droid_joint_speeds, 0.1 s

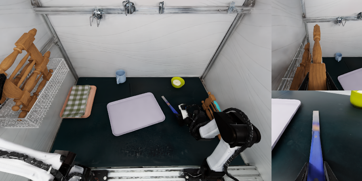R joints -2 106 21 53 -24 -13, 369 -248 14, 79 38 -48, 43 -90 -1, 26. L joints 75 81 132 -80 72 30, 200 458 550, 99 3 -14, 3 -100 -5, 26. Camera -58 59 795, 64 -1 -77, -2 -100 0

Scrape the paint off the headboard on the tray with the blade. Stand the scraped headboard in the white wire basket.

[0.00, 0.00, 0.00, 0.00, 0.00, 0.00, 0.83, 0.01, 0.00, -0.01, -0.02, 0.00, 0.02, 0.83]
